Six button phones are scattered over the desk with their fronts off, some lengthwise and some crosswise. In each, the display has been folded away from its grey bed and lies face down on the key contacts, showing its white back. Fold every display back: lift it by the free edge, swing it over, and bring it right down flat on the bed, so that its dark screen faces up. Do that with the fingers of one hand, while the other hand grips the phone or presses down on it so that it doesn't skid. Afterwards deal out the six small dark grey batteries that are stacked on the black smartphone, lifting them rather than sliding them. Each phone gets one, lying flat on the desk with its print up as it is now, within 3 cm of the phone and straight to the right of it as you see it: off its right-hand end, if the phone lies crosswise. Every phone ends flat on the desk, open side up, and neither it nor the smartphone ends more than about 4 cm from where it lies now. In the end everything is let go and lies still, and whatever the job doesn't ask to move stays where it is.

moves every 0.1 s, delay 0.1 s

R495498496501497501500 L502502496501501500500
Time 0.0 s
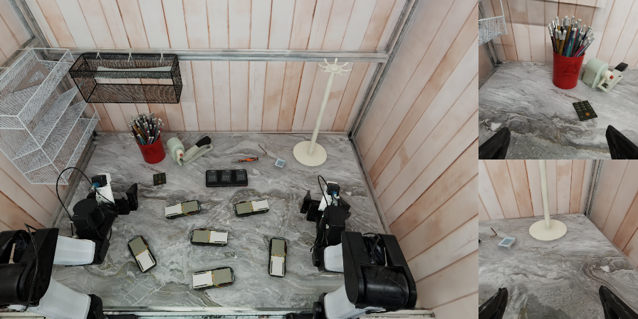C550 R572691373518525595598501481094 L405687379503521598600492498095

R490496492502495501500 L504504492502502501500
R480498488499491503500 L512504489503508503500
R474499488497489505500 L521502489504514504500
R459497488493483508491 L538500485505525507500
R449500487488479511491 L552501480506534510500
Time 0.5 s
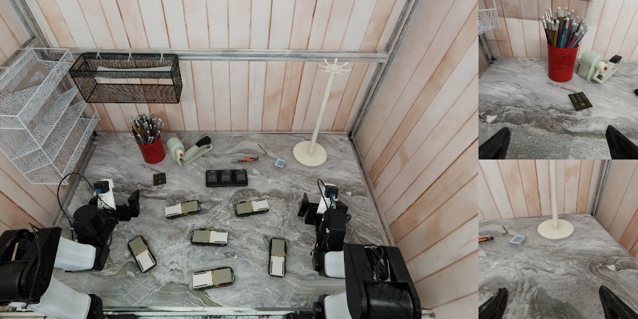C550 R567689370511525596599503488093 L408690375509522597599493492095

R440508481482476513473 L560499475506540512495
R437515477478474514478 L564497472507543513495
R435521473474473514461 L565493474506544513494
R435523469473473514472 L564493475505545514500
R434526467471473514462 L563499473502545514495
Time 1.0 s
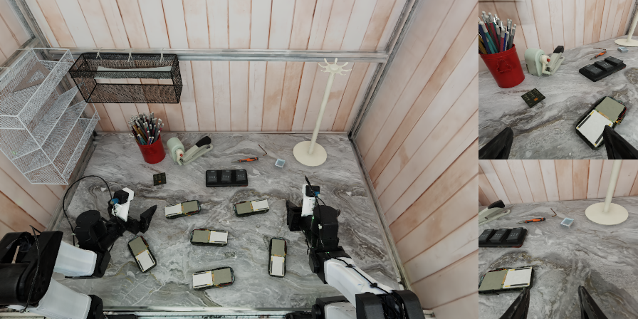C550 R545690364477541588597517518044 L428691366549522585586506449088

R435529466470473514476 L562505471500545513500
R436524466470474514476 L561520465495545513500
R436517466472474515488 L559530461492545513500
R436508467475474515500 L556528460492544512500
R437503468476474516500 L553525459493543512500
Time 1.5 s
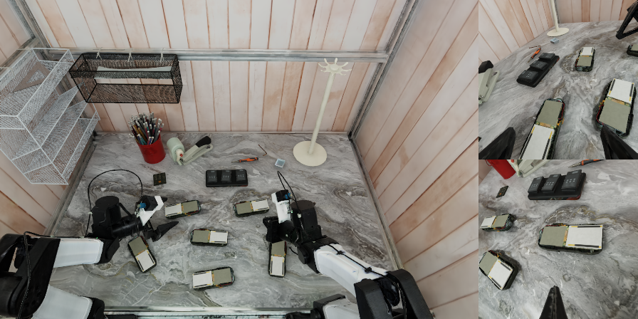C550 R520700352443560556582542539000 L451693357581533548545517412084

R444504471477477514500 L546520461495538510500
R450504474478479512500 L540519464495534508500
R462503480482484510500 L527519470495526506500
R472502484485488508500 L519517476495520504500
R485502491491494504500 L507510485496512501500
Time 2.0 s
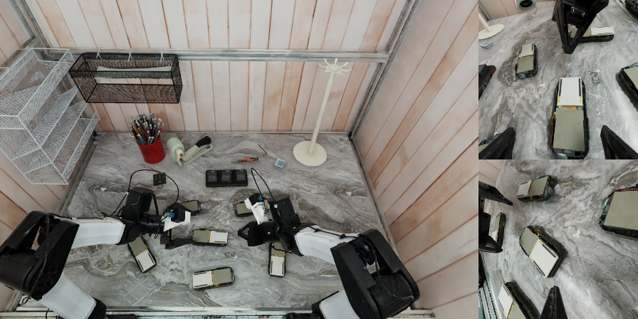C550 R501704344424562523564563544000 L468701346588546510503517401084

R493502498495498500500 L500505493496506500500
R496500500 L499500496497503499500
R497499501 L500498498497503498500
R497499500 L500497499498502497500
R497499500 L500497499498502497500
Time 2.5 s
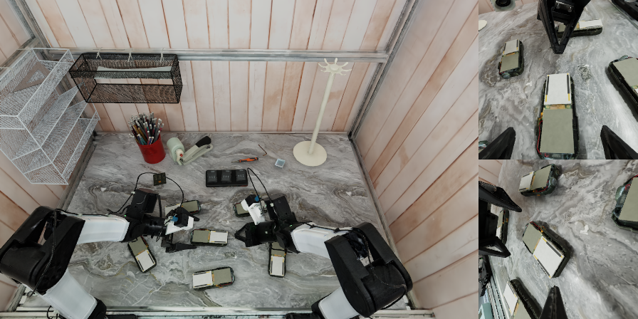C550 R500705343423562518562566542000 L469704344587549504497515401084

R497499500 L500496499498502497500
R497499500 L500496498498502497500
R497499500 L501497499498502498500
L501498499
hold
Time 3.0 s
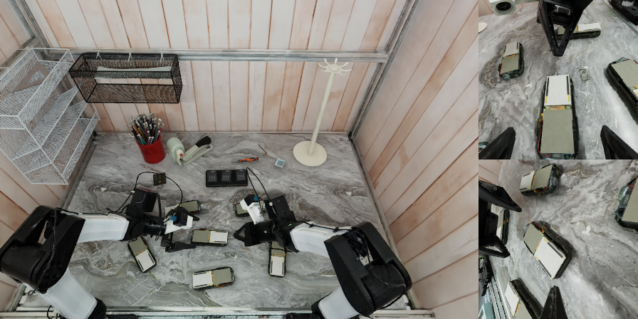C550 R499705343423562517562566542000 L469703344588547503496514401084

hold
hold
hold
hold
hold
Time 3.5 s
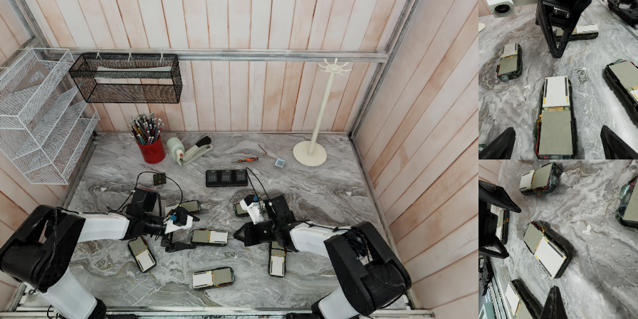C550 R499705343423562517562566541000 L469703343588547502495513401084

R498504500497499501500 L500506504498500501500
R495509500494497501500 L500512507496500501500
R493514500492497501500 L500519506494500502500
R492516498491497500500 L499522501492500503500
R491513496492498500500 L500521498492500503494
R490510495492498501500 L500518498493500502494
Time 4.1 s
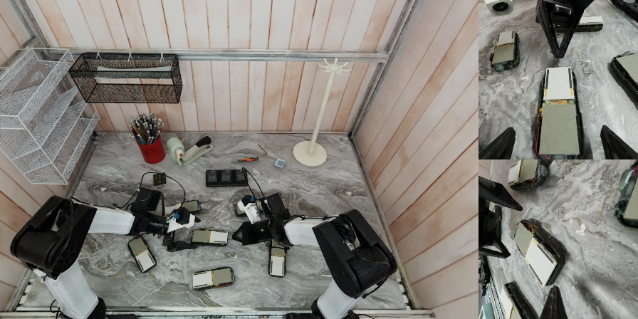C550 R497710344424565511563568537000 L469709345587549498495506400083

R494509498494499500500 L500513499495500502488
R498509502496501498500 L500509499496500501491
R500506502 L500505500498500501495
R500503500 L500503499
R501502499 L500502498
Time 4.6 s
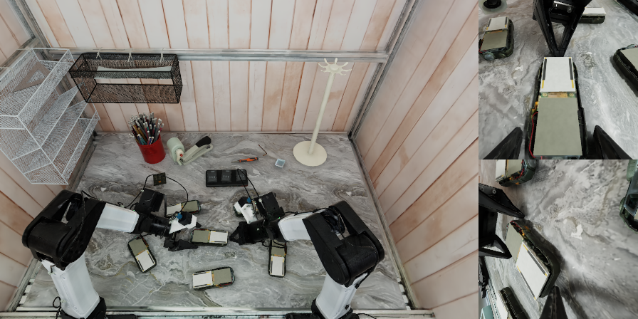C550 R495714345426566507564569533000 L469713345586550496495501400070

R501502498 L500501499
R501501498 L500501499
R501501499 L500501499
hold
hold
hold
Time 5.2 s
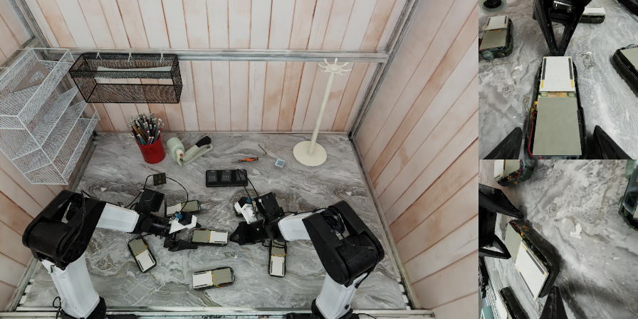C550 R495714344426567507565569533000 L469713345586551496495500400070

hold
R498501500 L500501499500500500492
R495502500498500500500 L500501499500500500492
R492502500 L500501499500500500484
R491501501498499500500 L500501499500500500484
R492500502 L500501500500500500486
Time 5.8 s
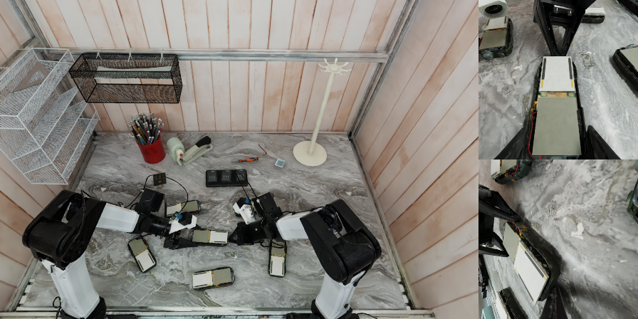C550 R494715344426567505565569531000 L469713345586551495495500400056

R491499502499499501500 L500501499500500500489
R489489503502499502500 L501501499500500500492
R489479503504498504500 L501501499500500500492
R488476503504498504500 L501501499
R487473503505498505500 L501501499
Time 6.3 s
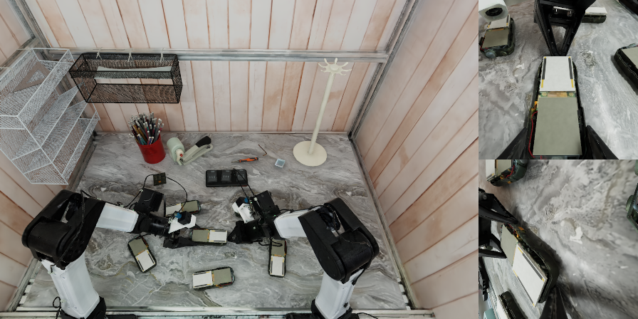C550 R494715345428569505567568529000 L468713346586551496496500400054

R485469503505497506500 L501501499
R483466503505497507500
R479463504505496508500
R474460504506496509500
R469469503504496508500
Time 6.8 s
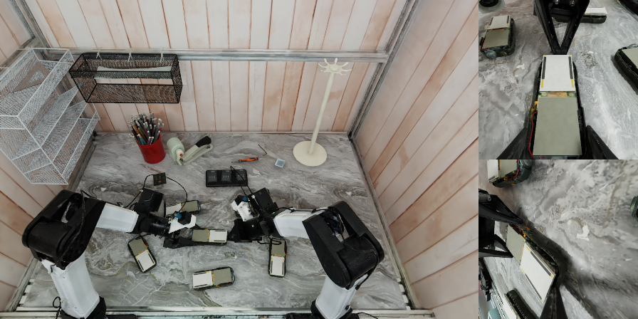C550 R493712344430572504570567526000 L468713346586550496496500400054

R463477502503496507500
R456479501509495512500
R449481498516495516500 L502501498
R455486502512497514500
R467494509504500508500 L498501500
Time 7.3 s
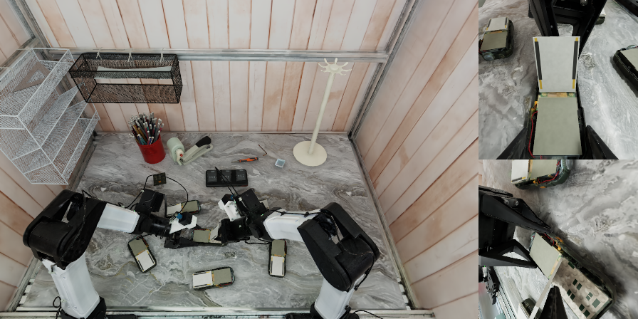C550 R482708342427568505566568533000 L469713345587550496495500400054

R473500515500501504500 L497501500
R474501517500501503500 L497501500
R482505511500501501500 L498501500
R490509506499501500500 L498501499
R496508504499501499500
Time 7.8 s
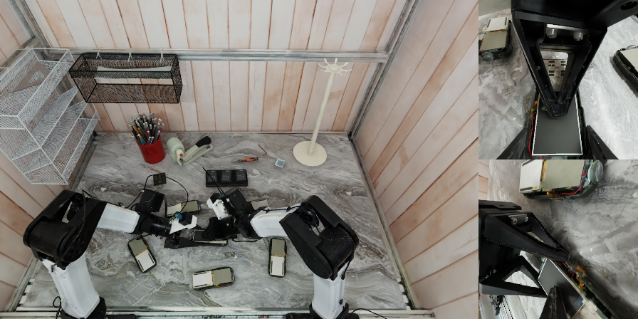C550 R472710346425566504564570532000 L469713345587550496495500400054

R499511503
R501494503501499501500
R503478503503498503500
R515476498502498502500
R524474493501498501500
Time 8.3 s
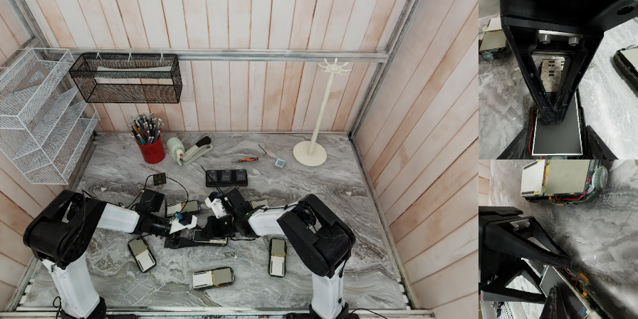C550 R472709346425566504563571532000 L469713345587550496495500400054

R531475493502497502500
R535483490501497501500
R522498493499498499500
R508508497497500497500
R500508498498499497500
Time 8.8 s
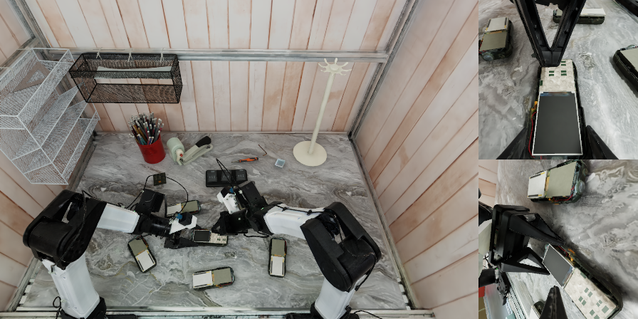C550 R481703347425566505564571531000 L469713345587550496495501400054

R499506498
hold
R499498502
R499497502
R499497502
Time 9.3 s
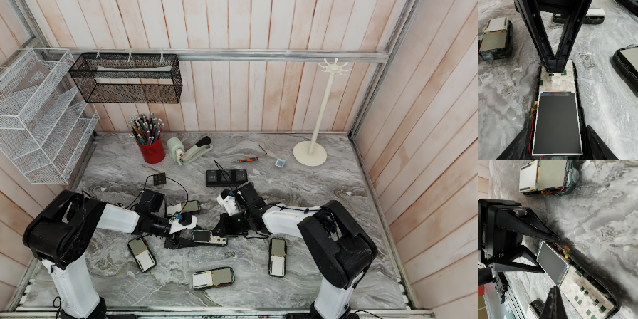C550 R481705345426568503565570529000 L469713345587550496495501400054

R499498502
R499498501
hold
hold
hold
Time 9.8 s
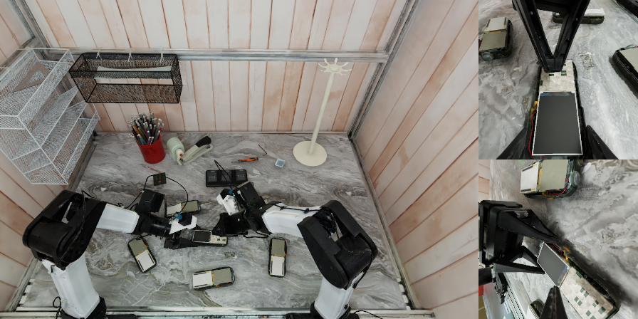C550 R481705346426568503565570530000 L469713345587550496495500400054

R504493498502499503500 L500500501500500500528
R508487495503497504500 L500500501500500500528
R509485497504498506500 L502486504503500498518
R508485498505498507500 L503471508507500497500
R512492496502499504500 L505463507507499498500
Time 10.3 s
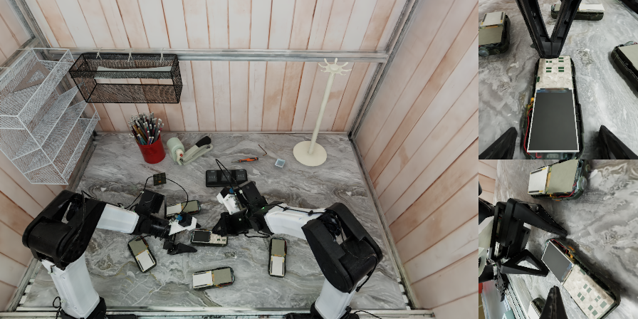C550 R482702346425566505563570534000 L468714344585552495495499400081

R515496493 L507459505506499498500
R521496494500501498500 L513466497506499498500
R527498495500504494500 L519473490507499498500
R532494497498506490514 L535478481511498497494
R537492499497508486509 L546480479516496495494
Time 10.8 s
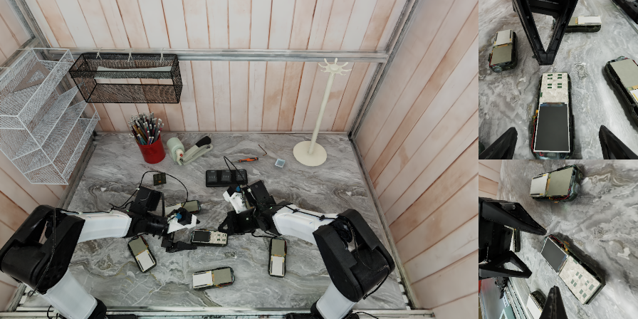C550 R488699346425566508564568535002 L470705341584554500496506400080

R545495496492510481528 L559477481521494493484
R550496494490511478520 L565472486524491491484
R555500489486512475540 L572470492524489491484
R558504484483512473529 L576471495523488492484
R560512481479514472535 L574476492522487495484
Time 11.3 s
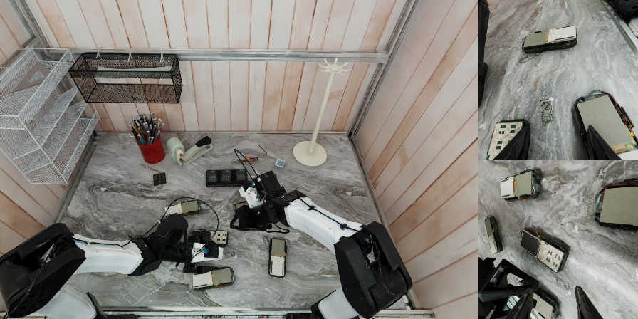C550 R502696347443581511581554522052 L490706324582557509493526404054

R562519479477515471521 L571481489520487498484
R562519478477515471513 L569478486522487497484
R561518478478514471500 L568477486524488496484
R555515480481513475500 L561482487522489495484
R549513481484511478500 L554485489519490495484
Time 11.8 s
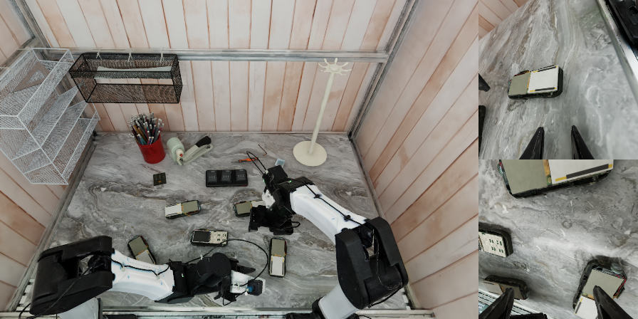C550 R522699344472596499596528499082 L515706311577558528494550414023

R539514483486509482500 L541487494514491495487
R530514486488508486500 L533486497511493494490
R518510488490505490500 L523487502505496493493
R509507489493503493500 L518489503501499493500
R506503490494502495500 L516489501499501493500
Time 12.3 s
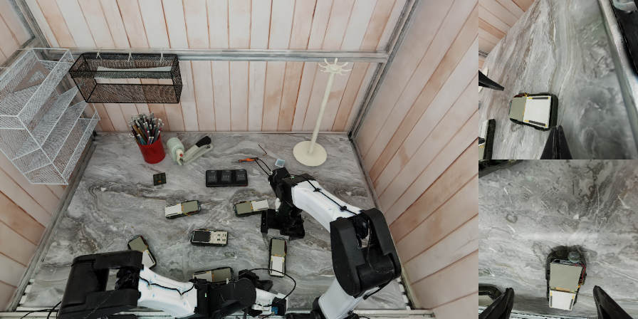C550 R532704341487599489599512490082 L525708308573555541497562422000

R505502491495502497500 L516487501499501493500
R505502491495503497500 L516486500499501492500
R505502491495503497500 L517486499499501492500
R505502491495503497500 L517486499499501492500
R505502491495503497500 L517486499500501492500
